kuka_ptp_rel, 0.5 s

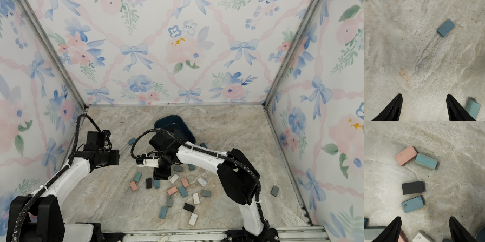R joints 50 117 89 -41 -15 -36, 266 81 81, 1 43 -90, 100 -3 0, 65. L joints -2 78 48 -29 -2 -2, 332 294 104, 50 0 -86, -1 -100 0, 56. Camera -113 -22 907, 63 -2 -78, -2 -100 0

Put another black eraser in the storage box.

R: PTP_REL {A1 1.60, A2 2.02, A3 -1.94, A4 3.32, A5 -0.48, A6 -1.54}
L: GRIP(56.7)
